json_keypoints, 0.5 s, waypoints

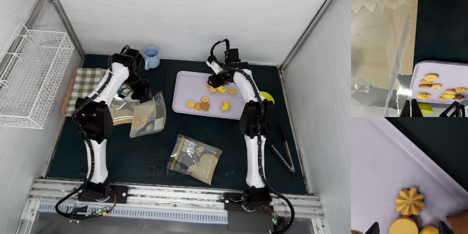R 582 -164 67, 39 34 -85, 64 -77 -1, 57. L 400 144 142, -5 -44 -90, 100 0 -5, 2. Camera -117 14 961, 47 1 -88, 6 -100 2
{"right": {"points": [534.8, -204.7, 169.9, 557.4, -134.7, 67.6, 606.8, -193.6, 67.1]}, "left": {"points": [405.7, 196.7, 249.7, 411.3, 143.6, 141.7, 389.2, 143.6, 142.8]}}

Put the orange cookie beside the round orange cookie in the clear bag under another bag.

{"right": {"points": [557.3, -192.4, 139.1, 579.2, -121.8, 36.8, 629.1, -182.2, 35.8]}, "left": {"points": [405.7, 196.7, 249.7, 410.1, 143.6, 141.7, 390.1, 143.6, 142.7]}}
